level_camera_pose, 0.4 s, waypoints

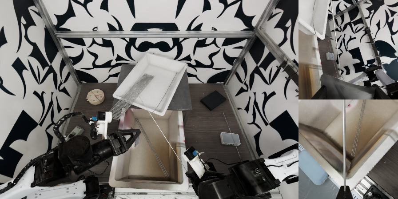R 157 631 135, -46 81 36, 76 14 64, 2. L -47 495 231, 80 17 57, 38 -89 -26, 61. Camera 903, 1 79 61, 100 -1 0
R539658284454581536576514564002 L488624308580517557538411474061

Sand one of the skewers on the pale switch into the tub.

R539655285451579538576516563000 L488624308580517557538411474057
